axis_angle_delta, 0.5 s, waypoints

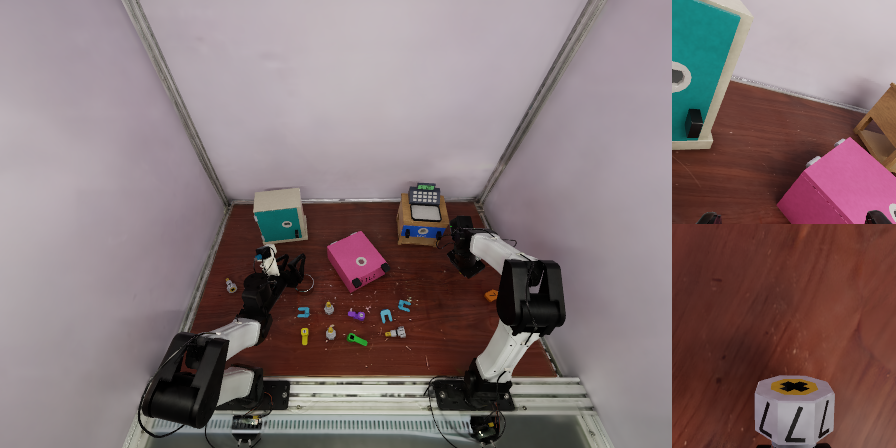R 367 -382 51, 15 -40 -91, -91 -42 4, 16. L 348 207 158, 92 -38 -11, -29 -85 45, 66. Camera -112 59 873, 64 1 -77, 0 -100 -2

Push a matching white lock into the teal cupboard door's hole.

right position: 2.9 10.1 3.4; rotation: 0.11 -0.10 0.99 46.4; gripper: 0.0
left position: -2.9 -8.0 4.3; rotation: -0.62 0.48 -0.62 34.6; gripper: 6.7
